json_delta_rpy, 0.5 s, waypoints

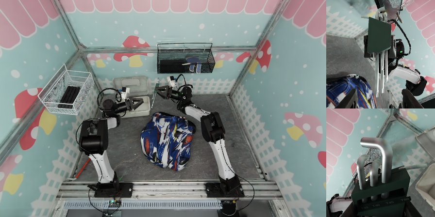R 517 75 277, 14 97 21, 52 11 -84, 50. L 445 175 250, 35 -94 7, -52 -13 84, 59. Camera -111 43 881, 62 -1 -78, 0 -100 1

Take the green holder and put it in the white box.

{"right": {"position": {"x": 0.1, "y": 0.0, "z": 0.0}, "rotation": {"roll": 0.0, "pitch": 0.0, "yaw": -0.1}, "grip": 0.09}, "left": {"position": {"x": -8.3, "y": -6.0, "z": -3.5}, "rotation": {"roll": 0.0, "pitch": 0.6, "yaw": -1.6}}}
